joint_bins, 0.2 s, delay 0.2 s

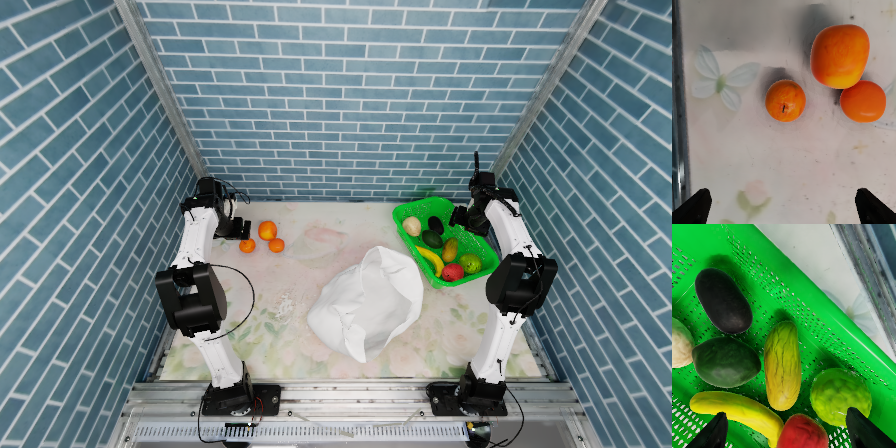R joints -7 122 119 -67 6 17, 486 -386 157, 32 -14 -94, -43 -90 -1, 75. L joints 13 110 102 -62 4 12, 438 390 164, 36 0 -93, 0 -100 0, 94. Camera -111 74 889, 64 -2 -77, 0 -100 2

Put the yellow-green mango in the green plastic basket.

128 129 129 127 128 128 254 128 128 128 128 128 128 255
